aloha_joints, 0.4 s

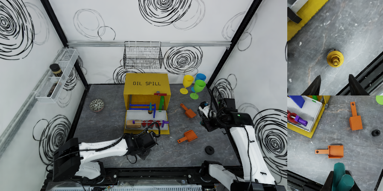R joints -7 61 66 -71 -11 -28, 231 -297 225, 41 14 -90, 40 -92 4, 21. L joints -67 78 47 -40 -7 -23, 127 48 88, 22 -25 -94, -70 -71 2, 47. Camera -119 63 901, 64 -2 -77, -1 -100 1
[-1.174, 1.366, 0.824, -0.705, -0.116, -0.395, 0.52, -0.128, 1.068, 1.150, -1.241, -0.190, -0.493, 0.23]

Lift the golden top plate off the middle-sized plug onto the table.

[-1.190, 1.392, 0.841, -0.698, -0.142, -0.410, 0.52, -0.208, 1.106, 1.175, -1.225, -0.254, -0.524, 0.10]
